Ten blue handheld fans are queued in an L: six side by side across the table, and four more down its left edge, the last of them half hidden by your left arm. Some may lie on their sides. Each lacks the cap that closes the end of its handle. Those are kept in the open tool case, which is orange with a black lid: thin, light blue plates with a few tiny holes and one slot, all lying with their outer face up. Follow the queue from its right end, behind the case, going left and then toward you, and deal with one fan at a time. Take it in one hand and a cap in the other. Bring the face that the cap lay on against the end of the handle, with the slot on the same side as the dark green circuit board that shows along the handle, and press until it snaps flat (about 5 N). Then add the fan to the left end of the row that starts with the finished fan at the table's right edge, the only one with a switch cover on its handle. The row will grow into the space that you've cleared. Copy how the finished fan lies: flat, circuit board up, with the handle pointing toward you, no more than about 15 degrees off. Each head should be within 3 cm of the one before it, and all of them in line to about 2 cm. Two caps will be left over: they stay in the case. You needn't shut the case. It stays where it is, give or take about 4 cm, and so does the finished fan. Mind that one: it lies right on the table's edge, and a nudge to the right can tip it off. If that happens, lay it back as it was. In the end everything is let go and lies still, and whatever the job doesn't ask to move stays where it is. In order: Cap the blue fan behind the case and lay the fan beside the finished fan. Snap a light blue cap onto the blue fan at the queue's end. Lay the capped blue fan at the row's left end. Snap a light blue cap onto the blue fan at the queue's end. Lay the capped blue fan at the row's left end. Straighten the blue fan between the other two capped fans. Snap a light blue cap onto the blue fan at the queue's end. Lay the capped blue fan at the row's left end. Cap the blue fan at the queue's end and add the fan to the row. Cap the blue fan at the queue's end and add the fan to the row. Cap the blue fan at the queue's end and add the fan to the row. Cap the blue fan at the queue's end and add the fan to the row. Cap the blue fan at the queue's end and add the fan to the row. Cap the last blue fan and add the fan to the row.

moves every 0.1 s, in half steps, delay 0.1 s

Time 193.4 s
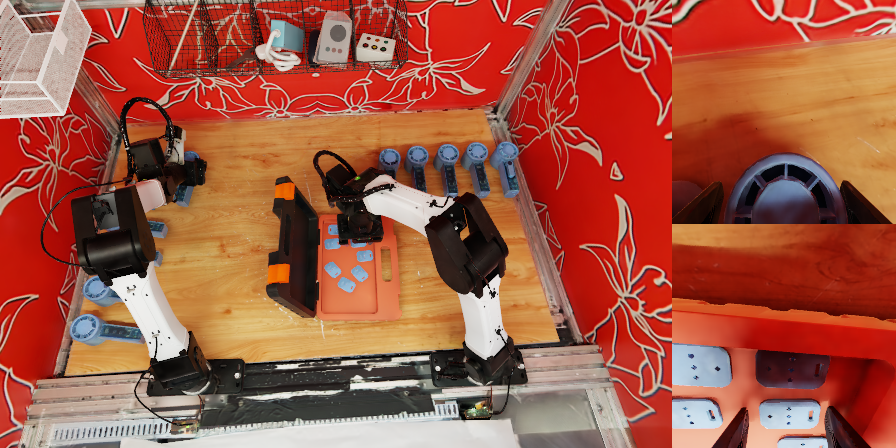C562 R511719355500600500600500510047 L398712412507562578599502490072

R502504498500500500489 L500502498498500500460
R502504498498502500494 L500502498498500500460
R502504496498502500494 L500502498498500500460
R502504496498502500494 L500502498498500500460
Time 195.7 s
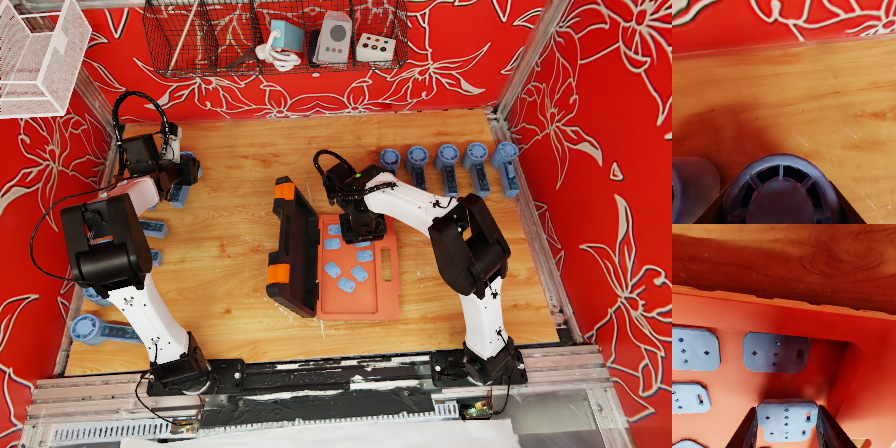C562 R514715354505600501599495515039 L399704406507565576600501490058

R494418500526466498500 L537420485505500492490
R498428494524466496500 L556424498507500489490
R503438492523466492500 L569420509509500487490
R503440492525466492500 L575406520513500485490
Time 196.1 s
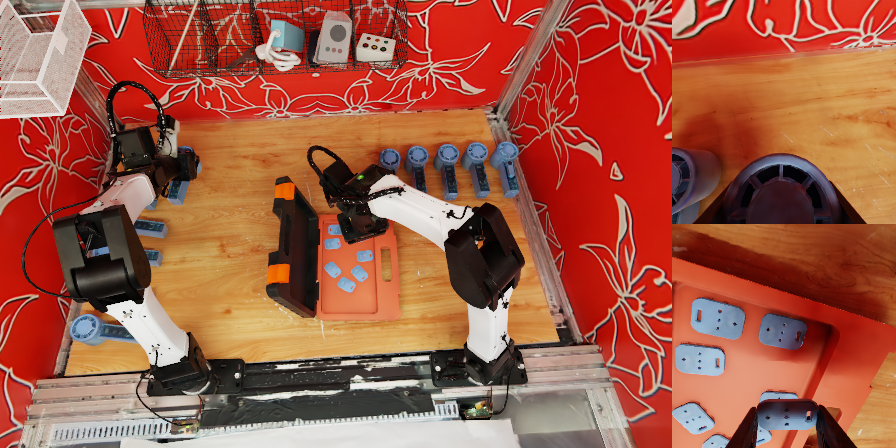C562 R514707354506599512595490531039 L403696404509566575599497490058

R500440494527464494500 L567394521517496485490
R498438494527464494500 L563390521519494483490
R496438498527466494500 L563392517518492481490
R494438502529466494500 L563394515516490481490
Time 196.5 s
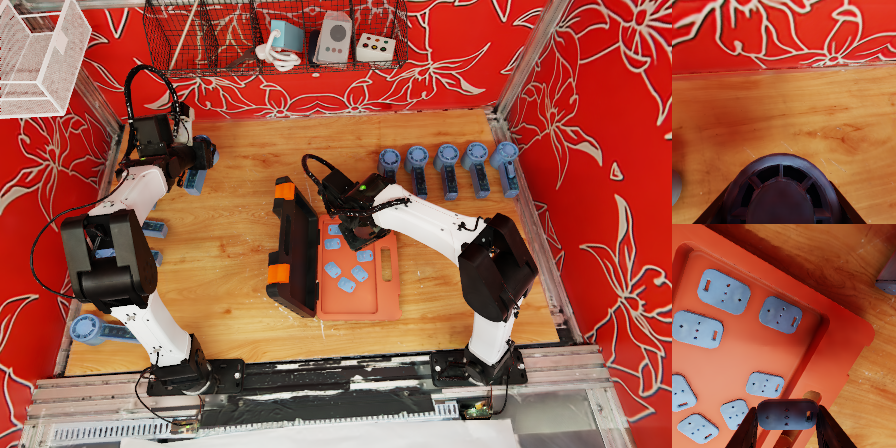C562 R515703351510597522587480546039 L416688407514564576599490489058

R496442500529466494500 L563392513516490479490
R498442498527466494500 L563392509516490479490
R496440500529466494500 L564390505516488477490
R494440500529466494500 L562390503514488475490
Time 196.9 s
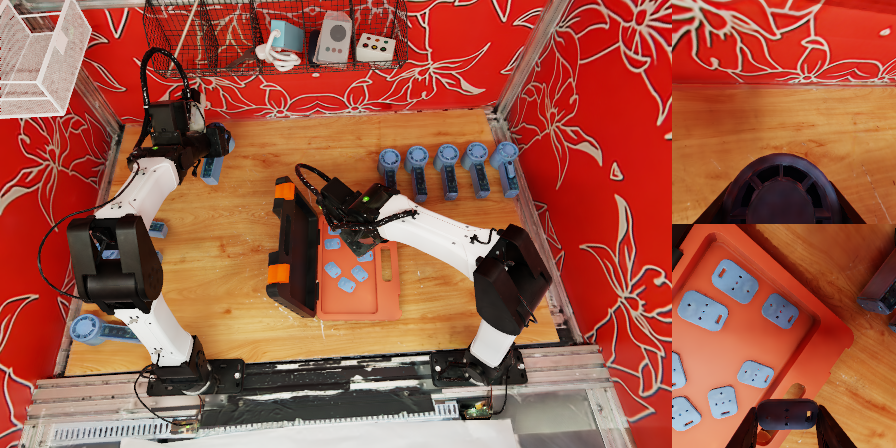C562 R516699350512594533576470558039 L427680409518561577598482492058

R494442500529466492500 L564392499514488473490
R494442500529468492500 L562392497512486473490
R494444500529468492500 L565394493510486473490
R494444500529468492500 L565394491510486471490
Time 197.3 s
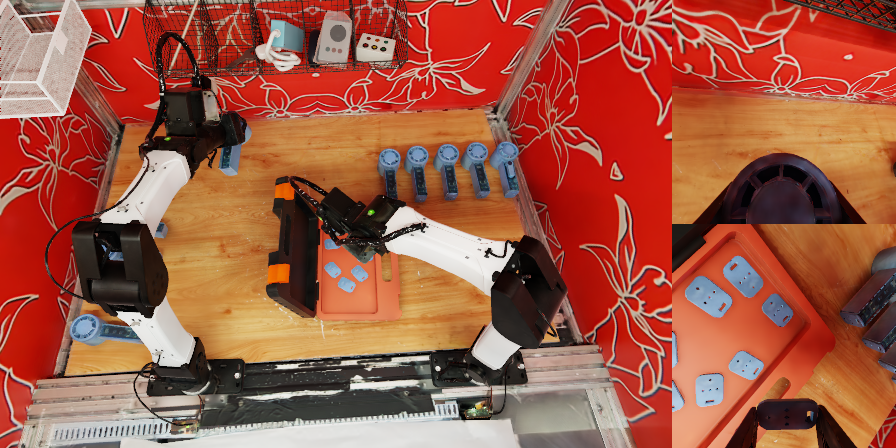C562 R517695348512589544562459567039 L438671409522558578596471495058

R494444498529468492500 L565400487508486471490
R494442500529470492500 L566406483506484468490
R494444500529470492500 L568410481504484470490
R492444499529470492500 L572414480502486470490
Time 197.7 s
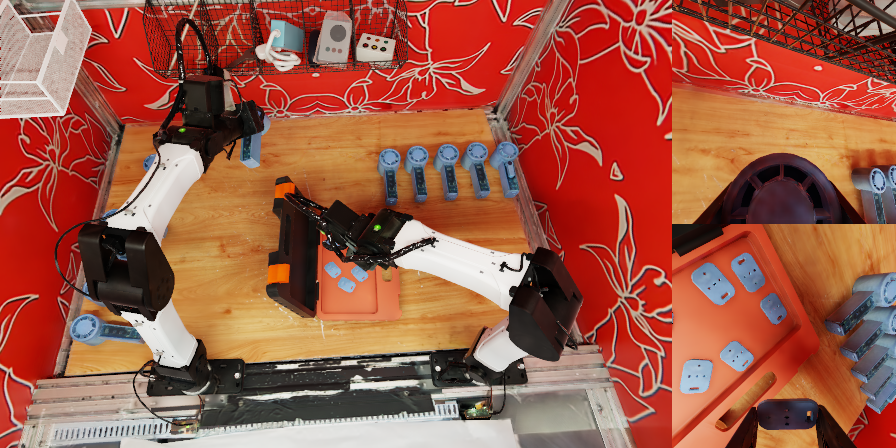C562 R517691346511584554546448572039 L451663408525557578591459500058

R492446497529470490500 L572426478500486472490
R492444497529470490500 L572440478496486474490
R492444497531472490500 L572464476492488477490
R494444498531472490500 L574480478490488479490
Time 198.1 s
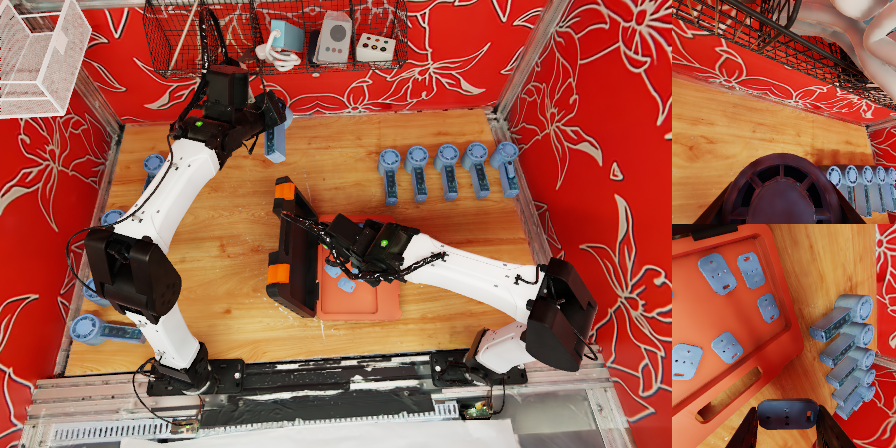C562 R518688344509577563528437572039 L464655405529556578586449505058

R492444497531472490500 L572504482485490485490
R492444497531474490500 L572520484483492489490
R490446497531474490500 L568528481483494493490
R490446495531474490500 L566530479484494495490
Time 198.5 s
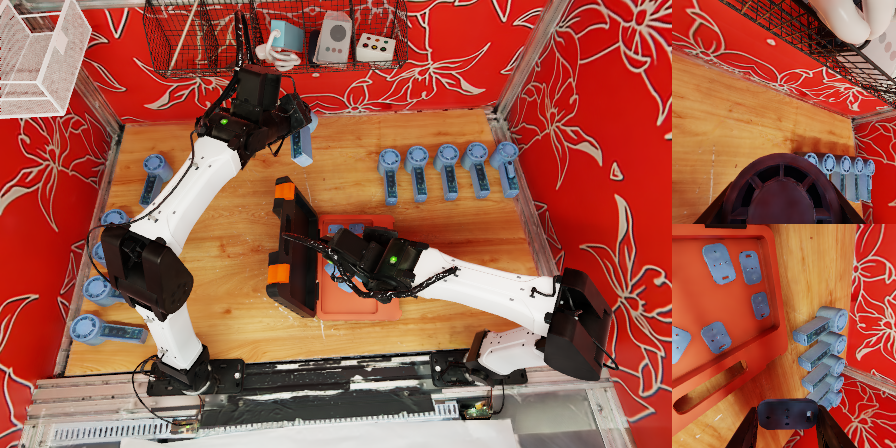C562 R519686343506569572510428568039 L478656401532560573582444511058

R492448495531474490500 L562532479486496497490
R492446495531476490500 L560532481488496499490
R490446497531476490500 L556538480488496503490
R488446497531476490500 L556540478488498505490
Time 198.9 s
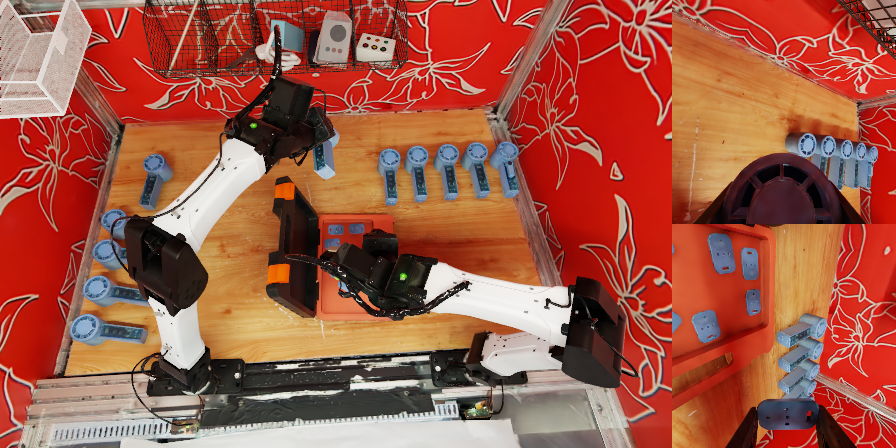C562 R519683341502560580492420560039 L489664396532568566582446516058

R488448495531476490500 L552544476487500507490
R488448495531478490500 L550548476487500507490
R486448497533478491500 L544550473487500509490
R486448499533478493500 L544552473489500511490
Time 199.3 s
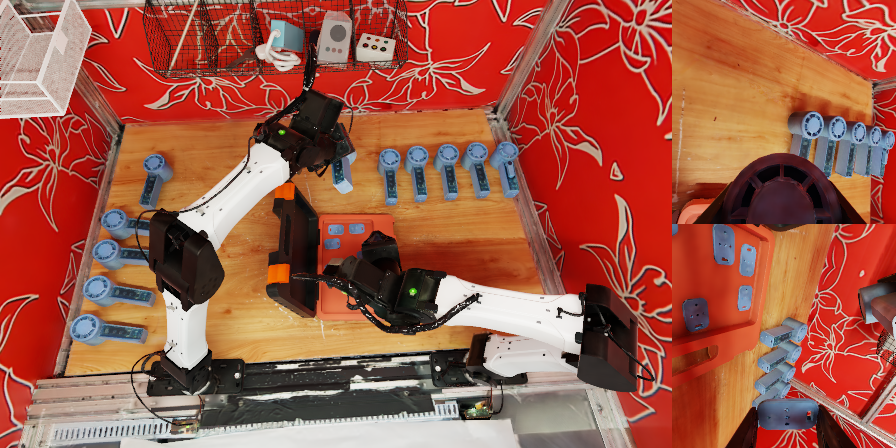C562 R519681339498551586475416549039 L499673391531575559585451518058

R484456505530478496500 L542554471489502513490
R479458510526482500500 L538552471491502513490
R475460514522484504500 L532544476493502511490
R475460514519486508500 L522534482495500510490
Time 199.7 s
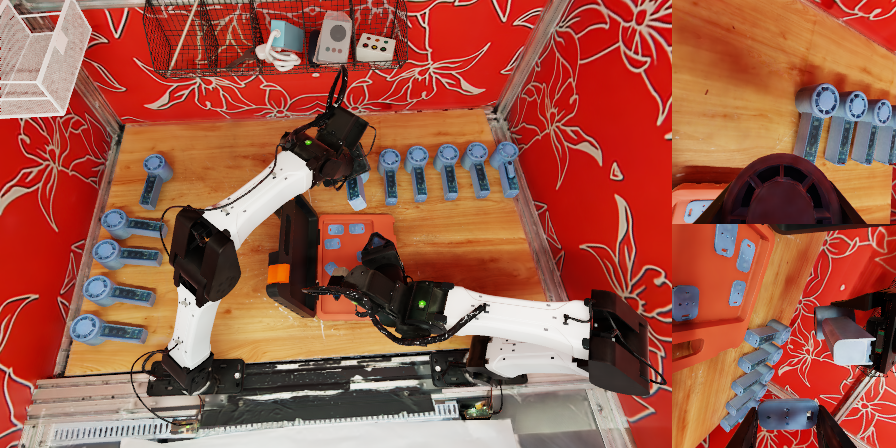C562 R519681339492542590461415537039 L507684385527581552589459518058

R482464519515492509500 L517524489497500508490
R488468521511498513500 L513516493500500506490
R490468523507500515500 L512512495500500504490
R490474519505500514500 L510510495
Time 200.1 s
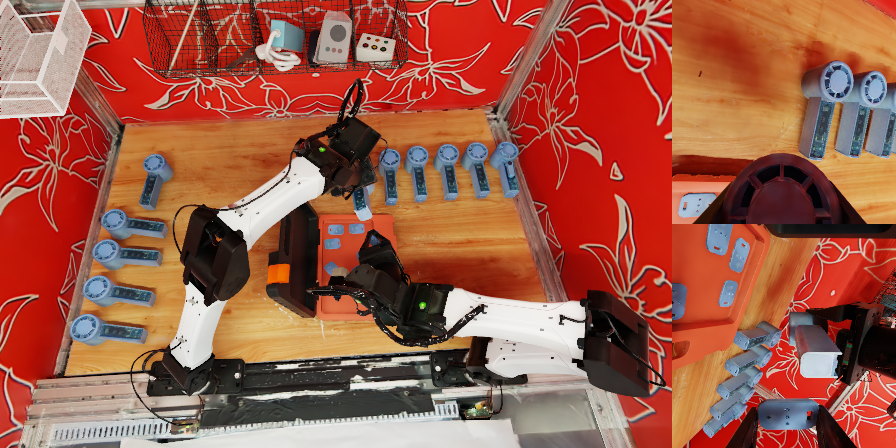C562 R518681341490538592457415531039 L510689382525584548591463518058

R489480513503498514500 L508506499500498502490
R487484509503498514500 L506506498502498502490
R485484509501498514500 L506508498500498504490
R487482509501498514500 L508510497
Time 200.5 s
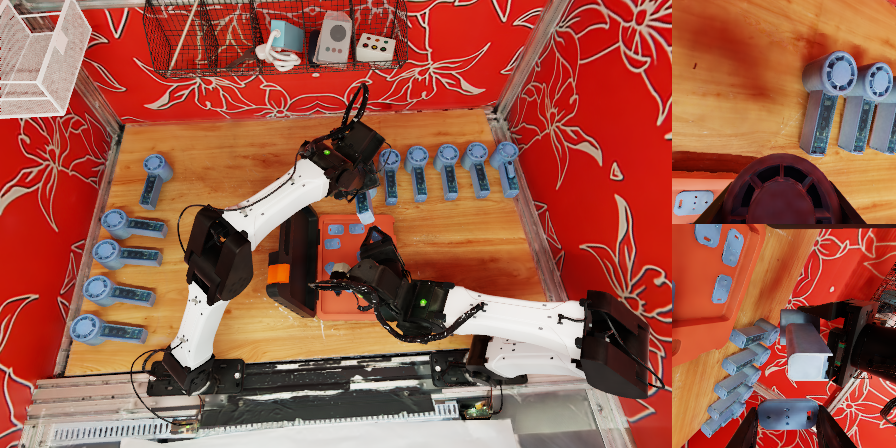C562 R519681343491537592457415530039 L512691381524585547592465517058

R487482511501500512500 L508512497500500504490
R487480507503498514500 L504506498
R485478507503498514500
R486476505503498516500 L500496504
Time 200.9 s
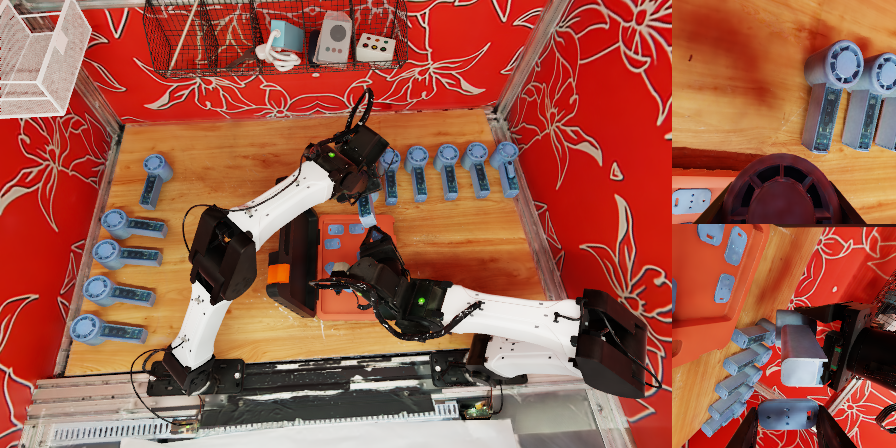C562 R519682343492538592457415531039 L513693380523586545593466517058

R486476505503498516500 L500494504
R486476505503498514500 L500494504
R486476503503498514500 L500494504
R488478503501498514500 L500496504
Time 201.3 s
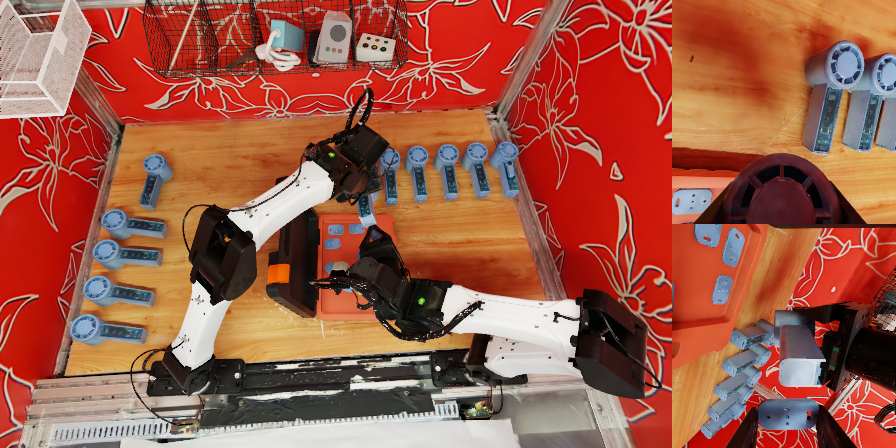C562 R518682344491537592458415530039 L513693380523586546593467517058

R490478503501500512500
R494480504501500510500
R494480502503500508500
R496486502502500506500
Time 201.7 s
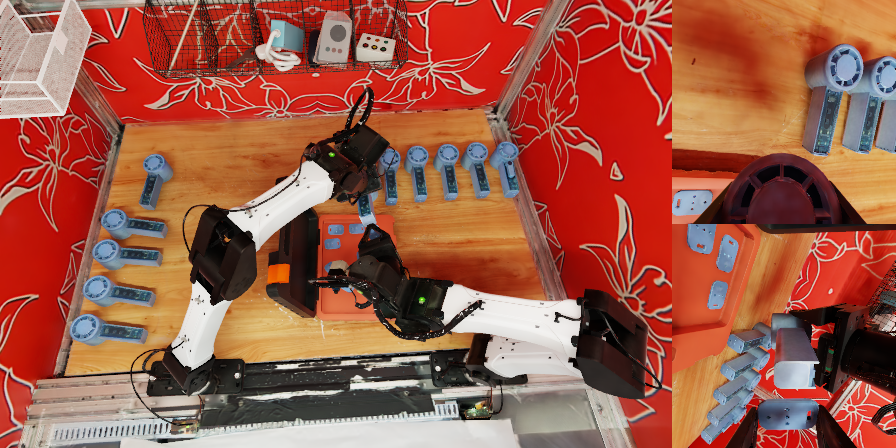C562 R517681344489537592460413530039 L512693380522586546593467517058

R498492500
hold
hold
hold
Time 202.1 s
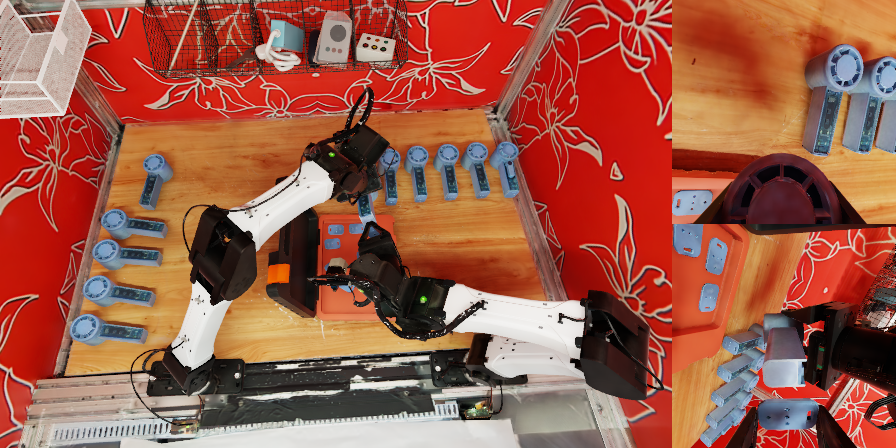C562 R517679344488536593463412529039 L512693380522586546593467517058

hold
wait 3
R498504506500506498500
R493506510500512498500
R491508513500516498500
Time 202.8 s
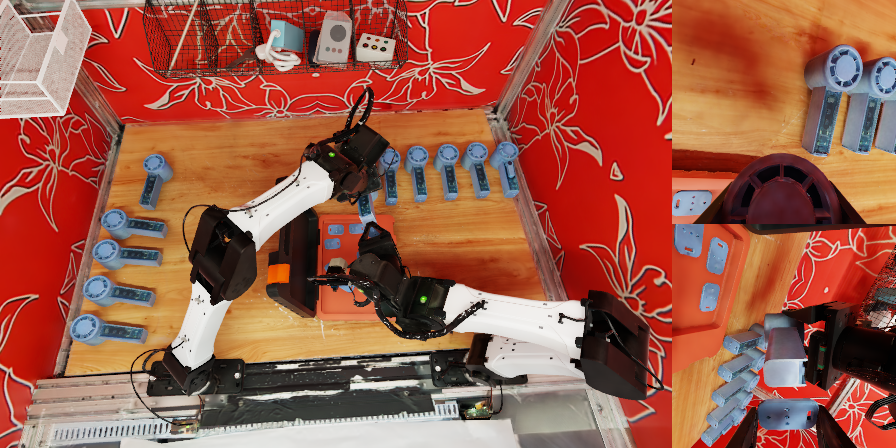C562 R517679344489536592463412530039 L513692380522586546593467517058

R495512516500518496500
R503512516502514494500
R505512516502510494500
R507510513502506496500
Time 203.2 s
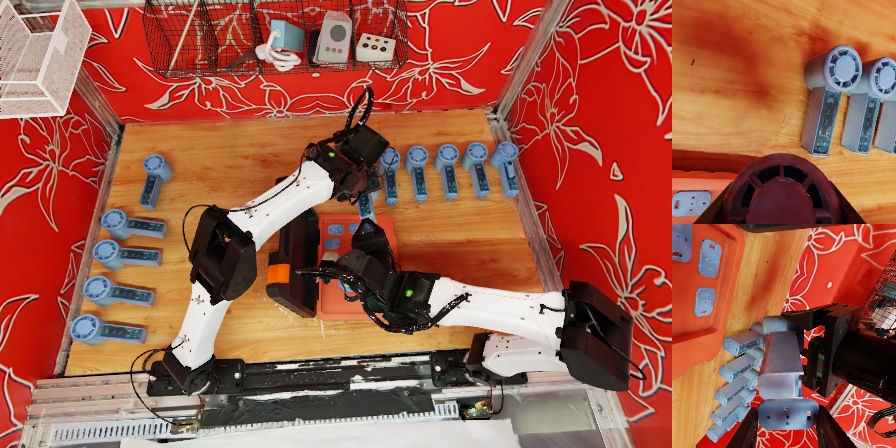C562 R515680346494537593465412533039 L513692380522586547593466517058

R505508510502506496500
R503504508
R502506506
R502504506
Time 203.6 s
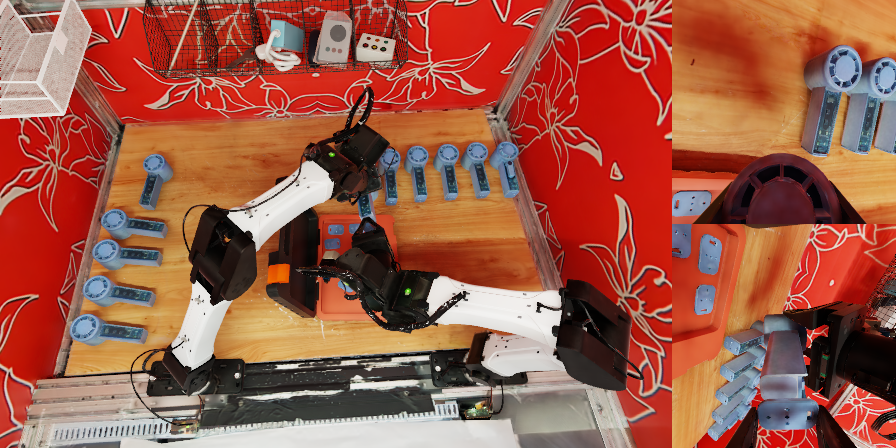C562 R515680347495537593465413533039 L513692380522586547593466517058

R502504506
R502502504
R502498504
hold
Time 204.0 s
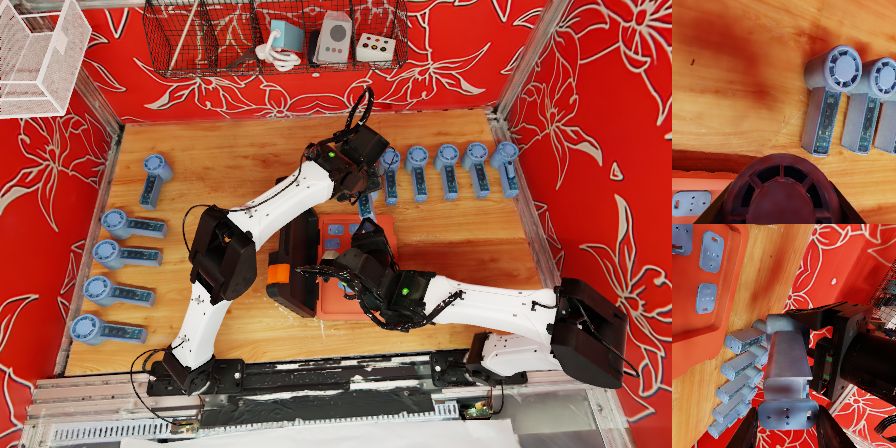C562 R515681348497537593464413533039 L513692380522586547593466517058

hold
hold
hold
hold
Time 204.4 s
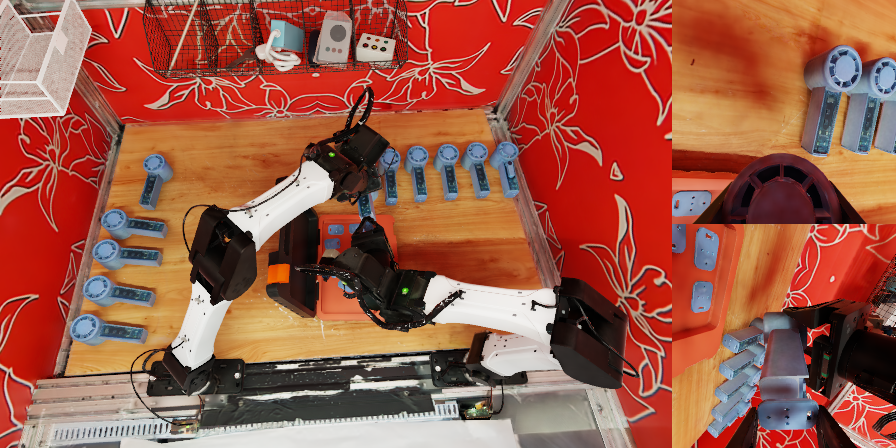C562 R515680348497536593464412533039 L513692380522586547593466517058

R500504504
R497504508498502498500
R497506512
R497506514498504498500
R499508512
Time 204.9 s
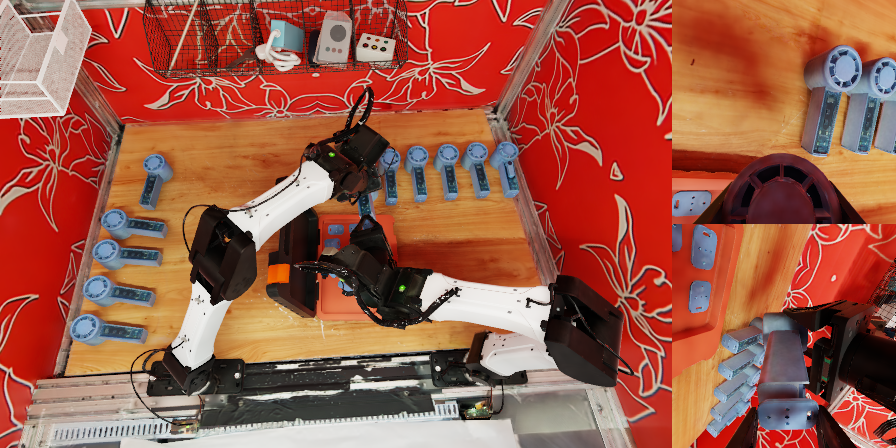C562 R515681349499536593464413533039 L513692380522586547593466517058

R499508512498504498500
R500508522496498502500
R499512532494494504500
R499518540492494503500 L500504494
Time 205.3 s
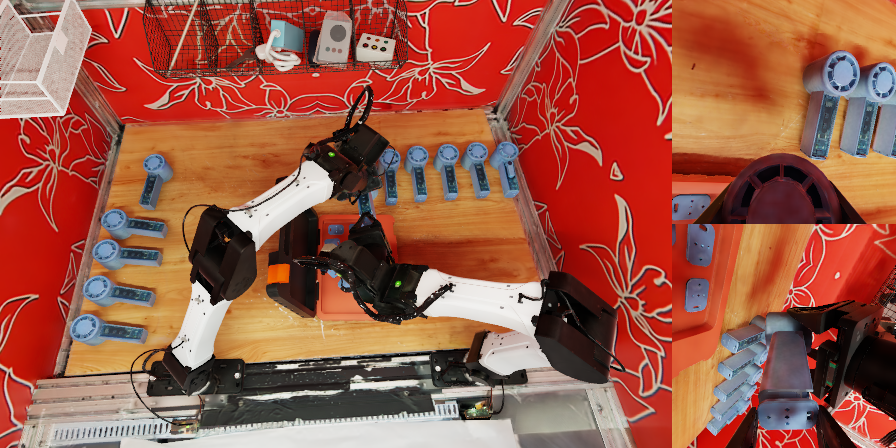C562 R515682352501537593463413534039 L512692382522584549592466518058

R497524544490496501500 L501508484494504504490
R496530546494496500500 L506510474490506503490
R500530550498498502500 L511508465488508501490
R503522538 L517502459488510499490
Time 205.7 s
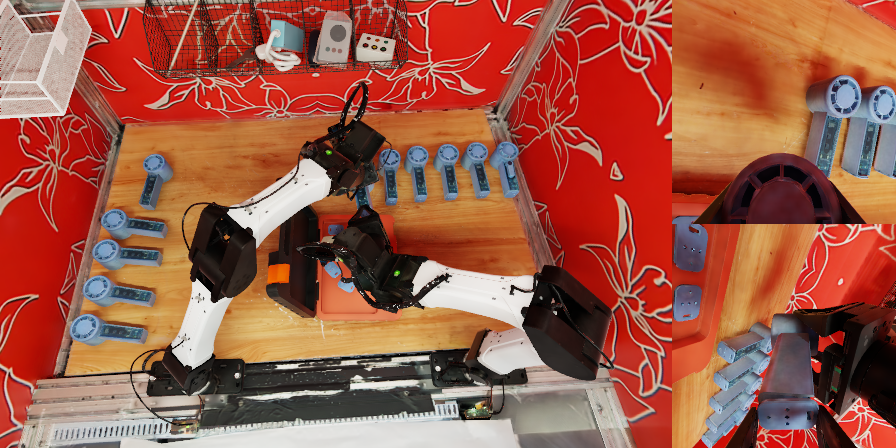C562 R514684357498539592462415536039 L510692387519582554592466521058

R506516527 L524500450486514499490
R511514519 L531502440484516499490
R511516515 L533502438482518499490
R511516515502502504500 L531504436482518499490
